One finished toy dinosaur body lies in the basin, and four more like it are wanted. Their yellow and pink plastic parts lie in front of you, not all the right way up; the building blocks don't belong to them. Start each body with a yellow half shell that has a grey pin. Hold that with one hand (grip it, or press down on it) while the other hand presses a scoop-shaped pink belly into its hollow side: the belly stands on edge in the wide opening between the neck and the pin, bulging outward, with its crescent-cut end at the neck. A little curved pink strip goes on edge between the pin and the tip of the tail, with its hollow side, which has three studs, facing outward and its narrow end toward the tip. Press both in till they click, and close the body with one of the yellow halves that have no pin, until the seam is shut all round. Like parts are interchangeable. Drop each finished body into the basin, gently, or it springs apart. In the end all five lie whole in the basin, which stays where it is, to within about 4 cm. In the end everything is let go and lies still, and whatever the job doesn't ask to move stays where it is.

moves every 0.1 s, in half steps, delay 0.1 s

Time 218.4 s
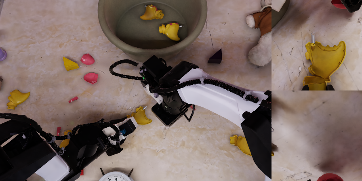C567 R518703316502600499575499566009 L485705312561550561550536421022

R505428488513500511500
R508410492524502521500
R530418488527504524500
R546436486526506522500
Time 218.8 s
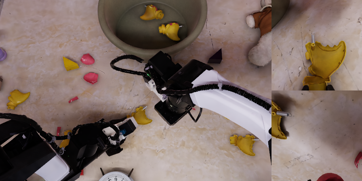C567 R519691314495600507576499565009 L485705312561550561550536421022

R554468486518508516500
R555486490513508511500
R532500498508504506500
R513508501
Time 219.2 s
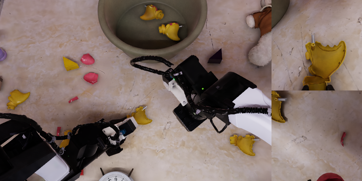C567 R527682310487598518579499561009 L485705312561550561550536421022

R500512506
R499514504
R499514504
R499514504
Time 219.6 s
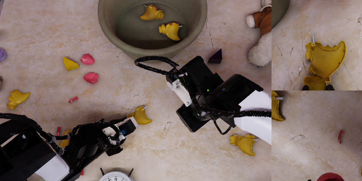C567 R528682310486597519579499561009 L485705312561550561550536421022

R499512504
R499508504
R499506502
R500504500
